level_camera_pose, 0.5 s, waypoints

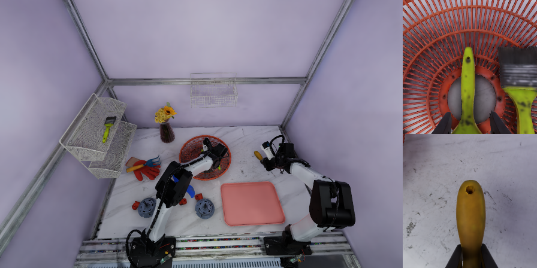R 361 827 513, -27 78 56, 90 1 43, 20. L 32 857 552, -17 77 62, 97 1 24, 40. Camera 906, 0 75 66, 100 0 0
R590707378473578556590501543020 L508714388483577562597501524040

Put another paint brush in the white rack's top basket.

R590707378473578556590501543000 L507720391485578561597501523039
